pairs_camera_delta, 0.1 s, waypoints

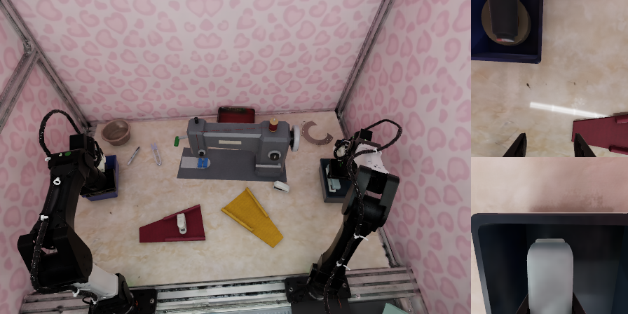R 374 72 1088, -15 37 92, 99 11 12, 28. L -418 108 931, -4 40 92, 97 -21 13, 40. Camera 998, 0 -56 -83

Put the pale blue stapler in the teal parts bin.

R: position x=-4 y=+12 z=+12 rotation rx=-1.4 ry=-0.8 rz=-0.2 grip=-28 | L: position x=+0 y=+0 z=+0 rotation rx=-0.5 ry=+0.6 rz=-0.1 grip=-1
